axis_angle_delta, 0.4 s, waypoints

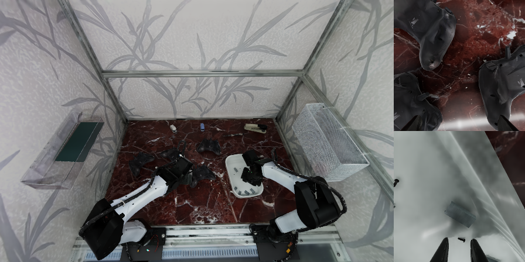R 255 -236 24, 12 -3 -99, -46 -89 -2, 21. L 264 138 102, 50 -6 -87, -12 -99 0, 76. Camera -82 64 912, 62 -2 -79, -2 -100 0

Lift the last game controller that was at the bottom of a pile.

right gripper: 2.2
left position: -0.9 -4.1 0.1; rotation: 0.16 0.09 -0.98 2.5; gripper: 7.7
